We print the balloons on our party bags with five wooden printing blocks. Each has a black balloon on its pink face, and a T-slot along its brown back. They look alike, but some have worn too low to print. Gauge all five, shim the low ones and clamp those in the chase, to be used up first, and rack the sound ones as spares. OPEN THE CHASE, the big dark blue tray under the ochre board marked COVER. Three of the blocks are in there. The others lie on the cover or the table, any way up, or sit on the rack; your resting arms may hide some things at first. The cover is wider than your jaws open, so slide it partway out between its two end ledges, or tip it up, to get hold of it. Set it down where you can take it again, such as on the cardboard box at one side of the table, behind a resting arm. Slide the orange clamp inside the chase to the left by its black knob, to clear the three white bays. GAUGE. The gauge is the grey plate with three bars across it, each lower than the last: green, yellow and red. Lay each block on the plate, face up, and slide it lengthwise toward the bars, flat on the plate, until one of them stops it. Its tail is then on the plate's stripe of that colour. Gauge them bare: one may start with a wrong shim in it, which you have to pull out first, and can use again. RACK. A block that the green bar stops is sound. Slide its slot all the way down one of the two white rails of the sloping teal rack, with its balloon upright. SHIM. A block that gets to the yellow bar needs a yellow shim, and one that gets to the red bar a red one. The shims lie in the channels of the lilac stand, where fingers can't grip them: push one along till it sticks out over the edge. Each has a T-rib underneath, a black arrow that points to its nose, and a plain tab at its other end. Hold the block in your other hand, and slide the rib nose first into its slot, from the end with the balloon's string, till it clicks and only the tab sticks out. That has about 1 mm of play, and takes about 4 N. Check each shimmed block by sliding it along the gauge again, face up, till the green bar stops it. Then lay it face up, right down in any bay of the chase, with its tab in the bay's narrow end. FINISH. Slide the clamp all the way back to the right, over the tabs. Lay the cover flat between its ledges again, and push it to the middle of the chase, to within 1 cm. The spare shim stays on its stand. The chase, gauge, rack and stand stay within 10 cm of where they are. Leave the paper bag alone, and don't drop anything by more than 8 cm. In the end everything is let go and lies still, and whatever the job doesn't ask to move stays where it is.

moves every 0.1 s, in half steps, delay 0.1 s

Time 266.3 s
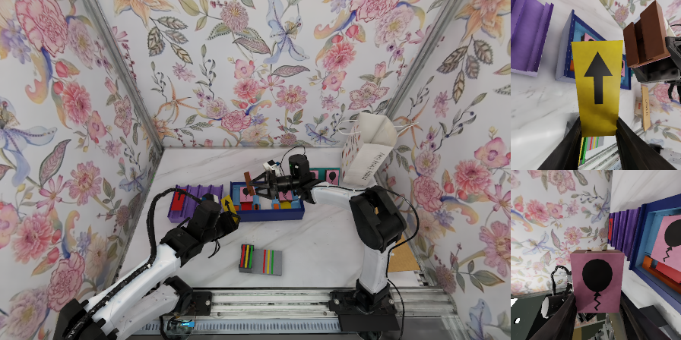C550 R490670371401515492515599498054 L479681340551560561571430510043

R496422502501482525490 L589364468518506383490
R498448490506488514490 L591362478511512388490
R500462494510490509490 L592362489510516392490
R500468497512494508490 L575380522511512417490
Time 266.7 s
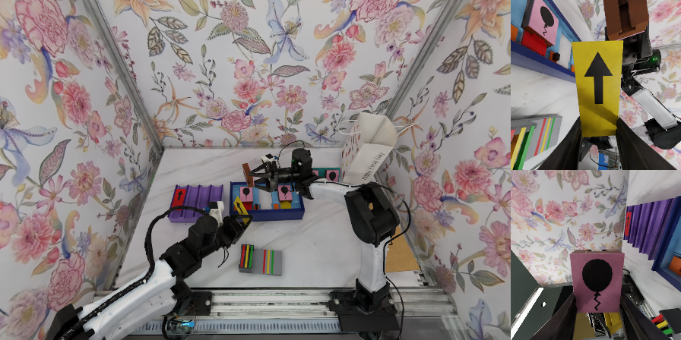C550 R490662372401503486505599491054 L493671335574527562529405507043

R500468500513496509490 L557404544513508444490
R499474501512498508490 L529416546515506463490
R500482503509498505490 L510410539520504469490
R500492503 L504406522524504474490
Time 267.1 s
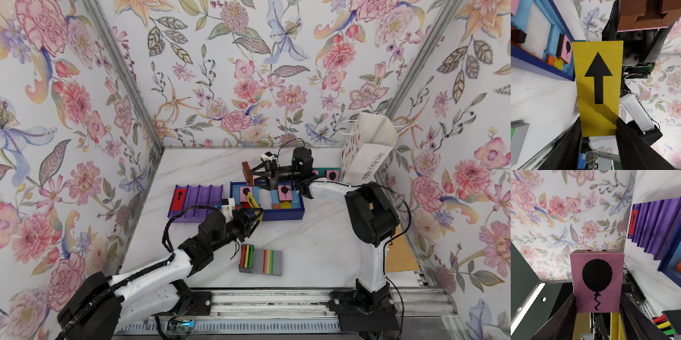C550 R489659372401501484502600494054 L501670340579516559510401512043

L506416508522506479490
R500506503 L507430501518506484490
R500508503 L506438503516504485490
R499506501 L504440504516502488490
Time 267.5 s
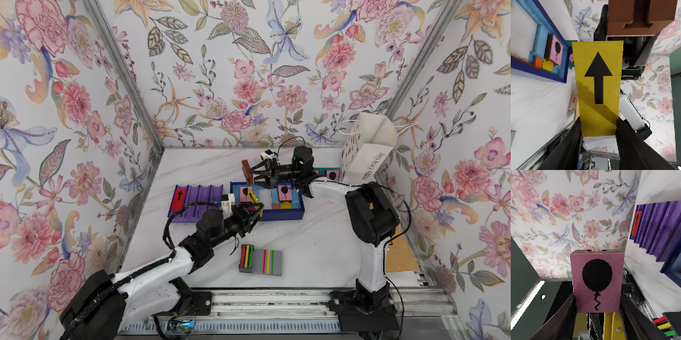C550 R489658372401500483500600496054 L502666342580510559506401509043

R500504500 L503442506516502488490
L502450504515502489490
L500466500510500493490
L501484499506500497490
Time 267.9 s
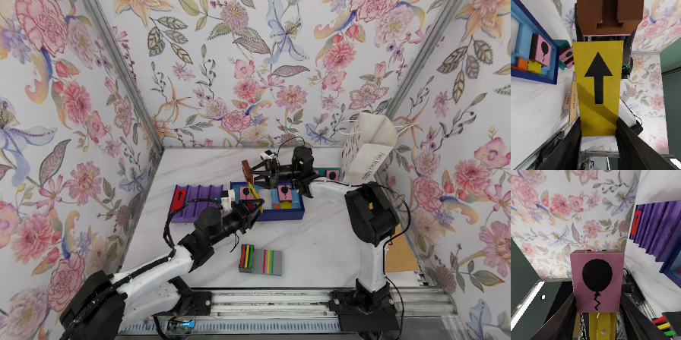C550 R489658372401500483501600496054 L502660343581503559501400504043

L500492497
L500496497
L499498499
hold
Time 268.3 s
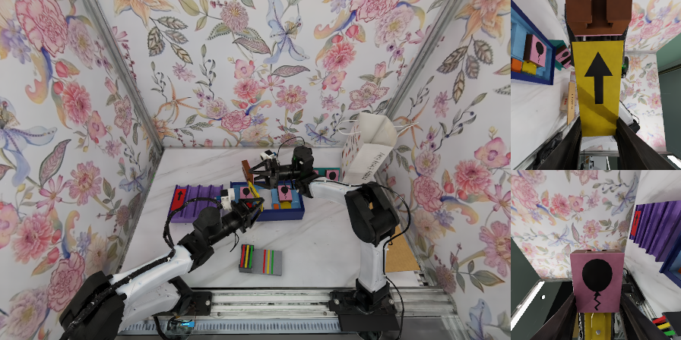C550 R489658372401500483501600496054 L502659343581501559500400502043

hold
hold
L500502506500498500490
L502502510501496499490
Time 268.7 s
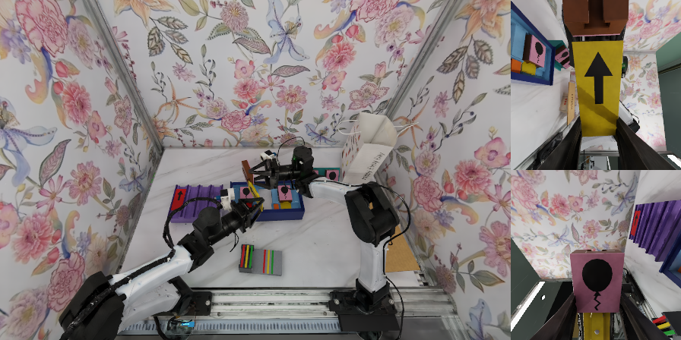C550 R489658372401500483501600496054 L502659343581501559500400502043

L501502517503494497490
L500504524501494496490
L498506526500494497490
L495502523
